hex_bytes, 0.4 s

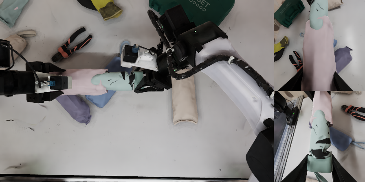R 4 615 160, -69 68 -25, -3 32 95, 52. L -206 620 160, 63 75 21, 0 27 -96, 50. Camera 737, 0 98 21, 100 0 0

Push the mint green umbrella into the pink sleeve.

9287FA9238067F980EE497FB8048007FF7F97F9E44
